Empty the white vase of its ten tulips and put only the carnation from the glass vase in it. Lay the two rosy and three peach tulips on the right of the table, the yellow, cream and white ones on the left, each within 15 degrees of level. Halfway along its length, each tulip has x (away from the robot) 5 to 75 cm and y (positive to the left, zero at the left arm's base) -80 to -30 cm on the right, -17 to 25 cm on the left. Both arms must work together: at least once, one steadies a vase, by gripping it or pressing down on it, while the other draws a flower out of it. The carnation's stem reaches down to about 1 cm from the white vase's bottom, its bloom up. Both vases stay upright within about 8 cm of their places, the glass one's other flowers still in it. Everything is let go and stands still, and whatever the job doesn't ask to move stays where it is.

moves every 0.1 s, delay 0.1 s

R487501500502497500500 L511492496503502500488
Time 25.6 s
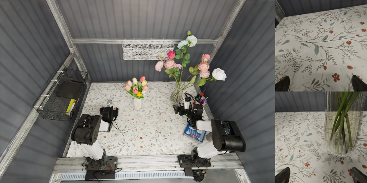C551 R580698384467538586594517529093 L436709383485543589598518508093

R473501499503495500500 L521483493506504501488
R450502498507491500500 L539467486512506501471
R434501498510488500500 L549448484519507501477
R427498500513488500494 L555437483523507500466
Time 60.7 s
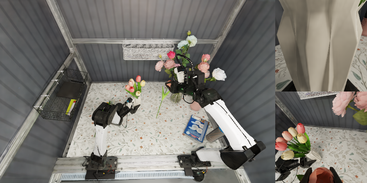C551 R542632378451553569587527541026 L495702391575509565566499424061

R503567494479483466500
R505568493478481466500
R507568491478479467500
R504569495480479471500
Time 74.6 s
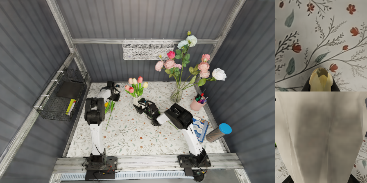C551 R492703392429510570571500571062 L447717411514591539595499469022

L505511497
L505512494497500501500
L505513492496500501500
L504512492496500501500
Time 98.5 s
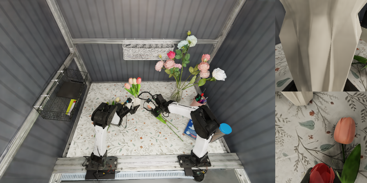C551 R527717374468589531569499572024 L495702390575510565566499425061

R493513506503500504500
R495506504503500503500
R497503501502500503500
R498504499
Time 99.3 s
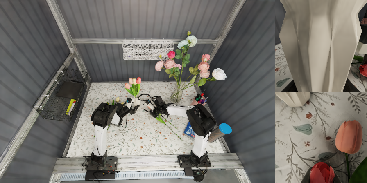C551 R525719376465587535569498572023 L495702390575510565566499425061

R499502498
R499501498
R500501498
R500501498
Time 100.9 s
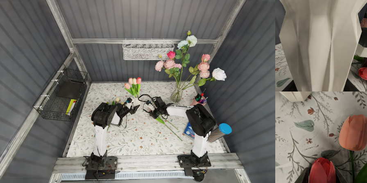C551 R526721373466589531569501572036 L495702390575510565566499425061

R485431502516497511500
R472421506526496517500
R464424505530495520500
R461430506533495522510
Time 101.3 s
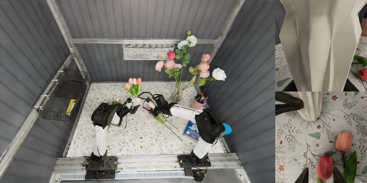C551 R520702373454577544566496575036 L495702390575510565566499425061

R459428511536496523509
R459421515539498524512
R458413517542500524507
R459407517544501525511
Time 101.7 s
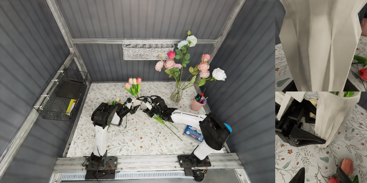C551 R506688373439553558562486577051 L495702390575510565566499425061

R462404515546503525508
R465406514546504524507
R467413512544506522500
R475424511537506519500
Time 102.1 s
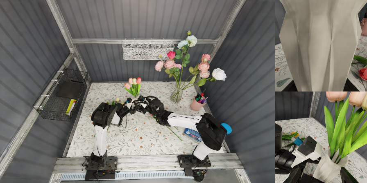C551 R492669375430516570564470571061 L495702390575510565566499425061

R483426510533507518500
R496438508524506515500
R503453505517506511500
R506467503511505508500
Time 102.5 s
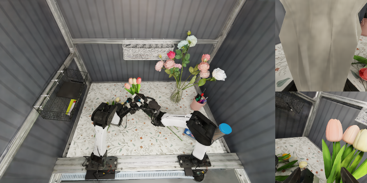C551 R486657377431493572569463562061 L495702390575510565566499425061

R505475503508504506500
R504478502506503505500
R504481502505503504500
R503483502504502504500
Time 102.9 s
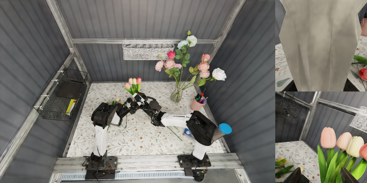C551 R487654378433488573571462559061 L495702390575510565566499425061

R503488501503502503500
R502492500
R501496500
hold
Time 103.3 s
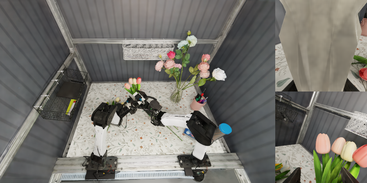C551 R487651378435485574573463557061 L495702390575510565566499425061

hold
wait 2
R490496510495498505495
R479491521491497510495
R473493529490497510490
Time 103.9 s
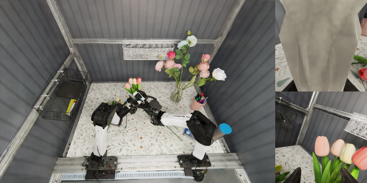C551 R485646380435481574575467557057 L495702390575510565566499425061

R472506531489497506490
R477518528489497500492
R480521525491498498500
R486519520493498497500
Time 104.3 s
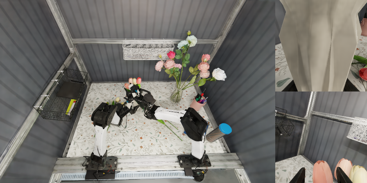C551 R476642388436479574576475560046 L495702390575510565566499425061

R489518517494499497500
R494518512494499497495
R497518508495499497495
R499518507495499497490
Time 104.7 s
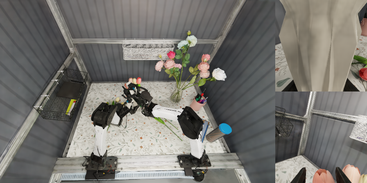C551 R474642390435481574576476560042 L495702390575510565566499425061

R499517506496499497492
R499517506496499498495
R499517506496499498500
R499515506496499498500
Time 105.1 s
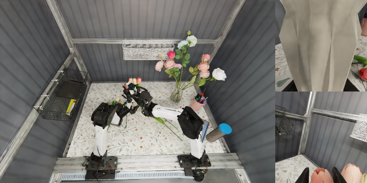C551 R474643391435482574576476561035 L495702390575510565566499425061

R499512504497499498500
R499506501499499499495
R500499499500499500495
R501497498501500501490
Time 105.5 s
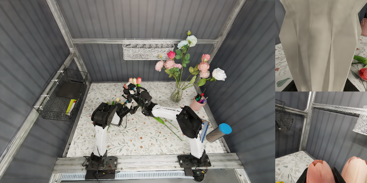C551 R474647392434486574575477562031 L495702390575510565566499425061

R501497498501500501490
R500491498501500501490
R499484498501500501490
R496468498501500501495
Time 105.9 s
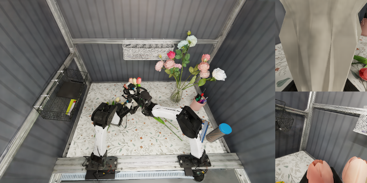C551 R474647392434486574575477562026 L495702390575510565566499425061

R494452497501500502495
R495433497501501503495
R496423495500501504505
R499413493499500504500
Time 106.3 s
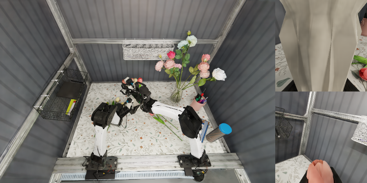C551 R471633394434484574575478562026 L495702390575510565566499425061

R502408491499500505500
R508407492498501505500
R512411493497501504500
R518438485495501501500
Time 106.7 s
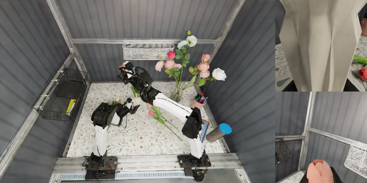C551 R473595392436472572577484562026 L495702390575510565566499425061

R520471480492501497500
R528512465489501492500
R542518446490501493500
R555519436490499493500
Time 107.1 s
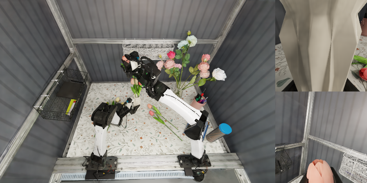C551 R480596384435484574576484563026 L495702390575510565566499425061

R563507437491499497500
R558522454486499494500
R547551470480498488500
R536581482473496481500
